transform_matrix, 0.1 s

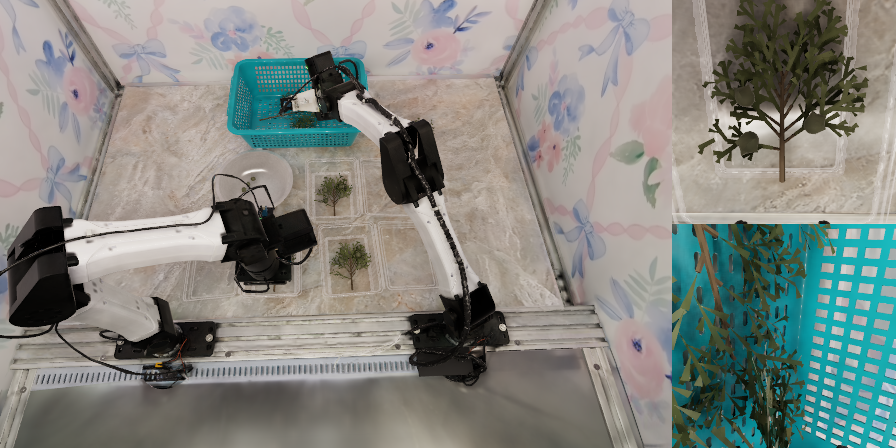R 616 -37 70, 73 10 -67, 67 9 74, 40. L 108 84 89, 12 0 -99, -1 -100 0, 32. Camera -169 -39 838, 46 -2 -89, -4 -100 0
right matrix: -0.134 0.668 0.732 0.616 0.991 0.092 0.097 -0.037 -0.002 0.739 -0.674 0.070; gripper: 0.040
left matrix: 0.993 -0.007 0.117 0.108 -0.007 -1.000 0.000 0.084 0.117 -0.001 -0.993 0.089; gripper: 0.032

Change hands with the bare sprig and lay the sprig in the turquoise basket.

right matrix: -0.135 0.662 0.738 0.604 0.991 0.087 0.104 -0.039 0.005 0.745 -0.667 0.086; gripper: 0.041
left matrix: 0.993 -0.010 0.117 0.109 -0.010 -1.000 0.004 0.085 0.117 -0.005 -0.993 0.053; gripper: 0.031
